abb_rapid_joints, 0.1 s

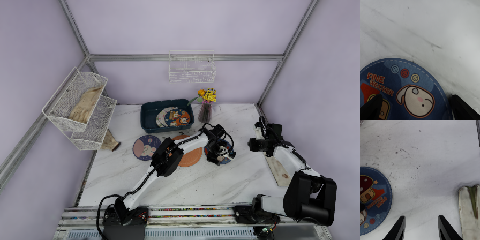R joints -14 75 45 -26 -8 -12, 324 -357 110, 56 0 -83, 1 -100 0, 42. L joints -53 145 122 -45 25 68, 290 -191 23, -14 -52 -84, -83 53 -19, 87. Camera -131 58 877, 64 -1 -77, -2 -100 0
T_ROB_R: MoveAbsJ [-14.4,74.9,44.5,-26.1,-8.4,-11.8], vmax, fine, tool0;
T_ROB_R: g_MoveTo 42.4;
T_ROB_L: MoveAbsJ [-52.7,145.4,121.7,-45.1,25.3,68.2], vmax, fine, tool0;
T_ROB_L: g_MoveTo 86.8;

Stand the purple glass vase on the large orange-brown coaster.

T_ROB_R: g_MoveTo 41.4;
T_ROB_L: MoveAbsJ [-52.4,141.3,119.9,-49.2,24.3,67.8], vmax, fine, tool0;
